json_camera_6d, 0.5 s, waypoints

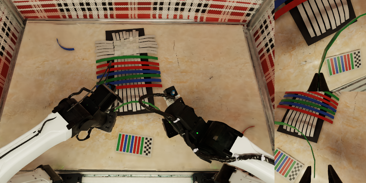R 111 76 726, -25 -22 94, 92 -36 15, 31. L -104 99 761, 20 16 97, 93 29 -24, 1. Camera 859, 1 -40 -92
{"right": {"position": [0.111, 0.076, 0.726], "rotation": [-0.309, -0.905, -0.292, 0.919, -0.364, 0.154], "gripper": 0.031}, "left": {"position": [-0.104, 0.099, 0.761], "rotation": [0.322, -0.942, 0.094, 0.925, 0.292, -0.242], "gripper": 0.001}}

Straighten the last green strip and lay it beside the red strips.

{"right": {"position": [0.112, 0.077, 0.727], "rotation": [-0.305, -0.907, -0.291, 0.920, -0.359, 0.157], "gripper": 0.031}, "left": {"position": [-0.101, 0.090, 0.762], "rotation": [0.315, -0.947, 0.060, 0.927, 0.293, -0.232], "gripper": 0.000}}
